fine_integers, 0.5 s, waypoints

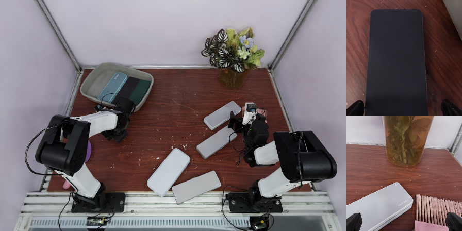R 362 -306 99, 96 -5 -26, -3 -100 7, 94. L 334 302 34, 36 45 -82, 79 -62 1, 87. Camera -111 10 846, 53 0 -85, 0 -100 0
36162,-30621,9871,24411,182,18592,9409,33379,30235,3425,-24904,-12129,-7933,8703

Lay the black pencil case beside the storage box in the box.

36161,-30617,9876,24409,183,18595,9406,32647,30420,2831,-24895,-12016,-7778,8816
